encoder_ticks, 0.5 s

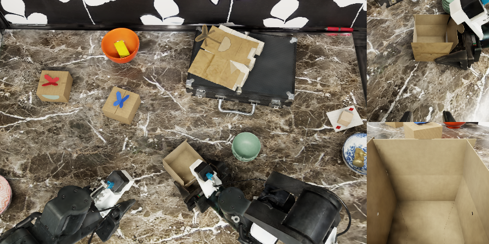R joints 53 118 20 80 10 3, 257 -6 22, 70 64 -32, 67 -74 0, 92. L joints -42 34 30 -36 3 4, 165 139 152, 51 -56 -65, -74 -68 0, 29. Camera -1 -3 939, 40 2 -92, 1 -100 -2
2655,3390,2271,2960,2164,2087,92,1565,2433,2387,1637,2086,2089,29

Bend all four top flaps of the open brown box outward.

2672,3017,2222,2547,2172,2104,92,1565,2433,2387,1637,2086,2089,30
